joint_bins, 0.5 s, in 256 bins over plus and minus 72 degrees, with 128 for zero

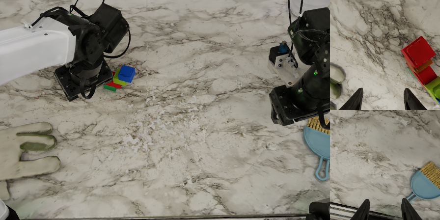R joints 13 71 57 -67 0 -3, 216 -253 127, 15 4 -99, 28 -96 0, 48. L joints -32 101 72 -54 -23 -65, 324 178 90, 32 27 -91, 56 -83 -4, 55. Camera -115 1 697, 52 -1 -86, -2 -100 0

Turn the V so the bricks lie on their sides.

128 128 128 128 128 128 133 119 115 98 170 119 157 157
